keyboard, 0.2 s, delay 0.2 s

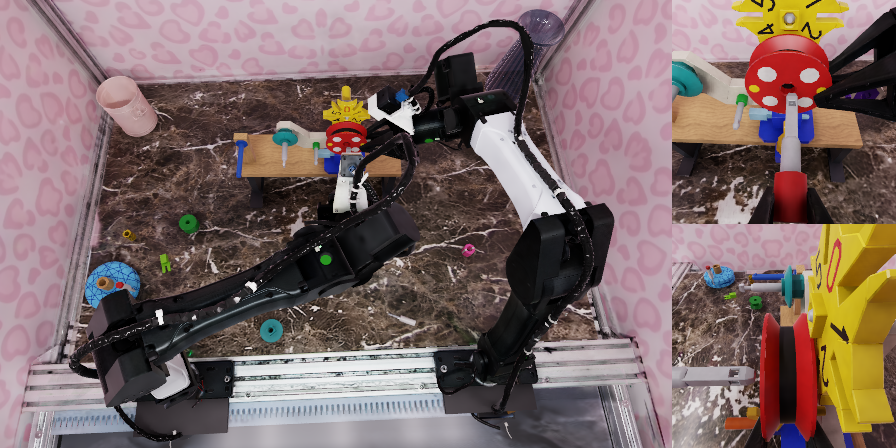R 57 647 401, -91 42 1, 1 0 100, 24. L 23 636 296, 0 49 87, 100 0 0, 19. Camera 879, 0 94 34, 100 0 0

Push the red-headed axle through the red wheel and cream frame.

R> r1 x14 L> a2 w3 x15
